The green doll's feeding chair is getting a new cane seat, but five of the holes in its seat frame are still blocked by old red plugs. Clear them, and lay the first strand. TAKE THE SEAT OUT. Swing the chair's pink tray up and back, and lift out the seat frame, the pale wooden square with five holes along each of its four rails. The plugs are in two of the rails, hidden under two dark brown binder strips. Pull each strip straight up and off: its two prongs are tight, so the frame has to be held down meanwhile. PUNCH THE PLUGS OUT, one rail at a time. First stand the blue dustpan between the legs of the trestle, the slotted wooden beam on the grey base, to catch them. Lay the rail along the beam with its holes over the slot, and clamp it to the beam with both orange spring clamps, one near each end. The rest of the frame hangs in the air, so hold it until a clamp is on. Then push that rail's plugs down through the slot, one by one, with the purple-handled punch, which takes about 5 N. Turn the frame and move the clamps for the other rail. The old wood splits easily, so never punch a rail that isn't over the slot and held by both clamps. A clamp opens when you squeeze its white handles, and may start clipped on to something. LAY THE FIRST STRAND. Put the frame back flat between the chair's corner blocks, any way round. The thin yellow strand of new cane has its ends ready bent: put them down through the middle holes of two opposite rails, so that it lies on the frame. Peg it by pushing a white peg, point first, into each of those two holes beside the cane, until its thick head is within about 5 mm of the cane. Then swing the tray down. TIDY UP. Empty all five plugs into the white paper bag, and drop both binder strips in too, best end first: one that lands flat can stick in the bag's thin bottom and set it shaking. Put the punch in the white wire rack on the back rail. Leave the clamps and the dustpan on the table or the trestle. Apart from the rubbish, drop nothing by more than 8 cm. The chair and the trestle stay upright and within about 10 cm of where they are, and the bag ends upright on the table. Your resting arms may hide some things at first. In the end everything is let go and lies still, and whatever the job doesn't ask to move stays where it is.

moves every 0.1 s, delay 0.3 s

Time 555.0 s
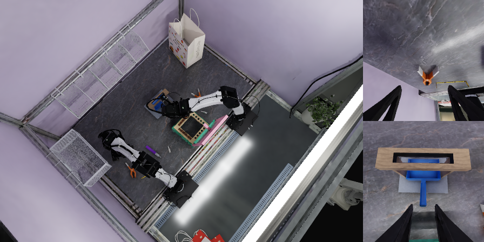C575 R483855365458583537569503572040 L419854289504594466597505525083

L506501498499499497500
L504501499
L502501500
hold
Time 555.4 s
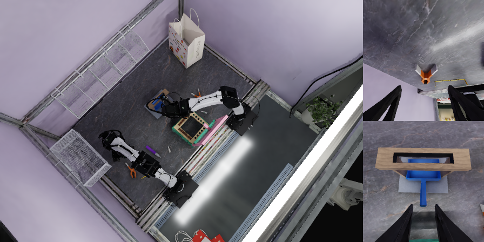C575 R483855365458583536569503572040 L421854288508593464597502526083

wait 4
L501509498
L502519496
L503527494
L502531495502500501500
L498527498503500503500
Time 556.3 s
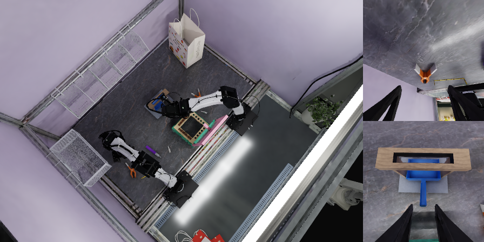C575 R483855365458583537569503572040 L422856287509592463596501526083

L496524499504501504500
L494519501504501504500
L495516501503502504500
L495513501503502503500
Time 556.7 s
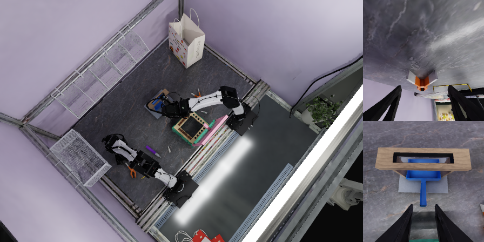C575 R483856365458583537569503572040 L424865284511592462596500528083

L496513500502502503500
L496509500501502502500
L497506500501502502500
L497504501501503501500
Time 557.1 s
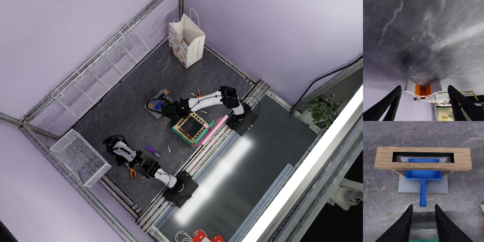C575 R483856365459583537569503572040 L423869283510593463596501529083

L498504501
L499503500
L499503500501502501495
L499503500501502501495
